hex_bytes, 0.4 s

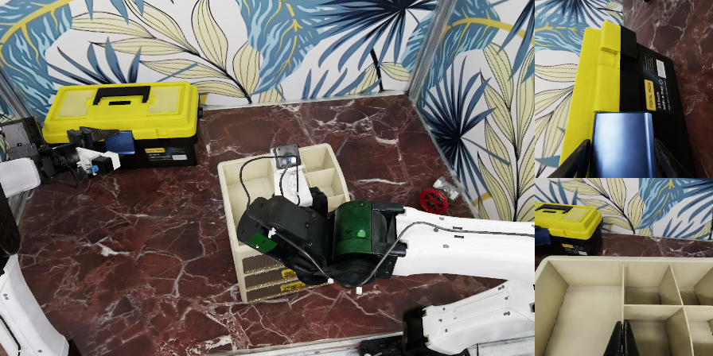R 22 499 347, -20 45 87, 97 -1 23, 2. L -351 635 581, 70 31 65, 3 89 -45, 55. Camera 774, 0 80 60, 100 0 0

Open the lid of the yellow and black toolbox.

800800800804801807FFF8407D37B95FC7E15C5D84
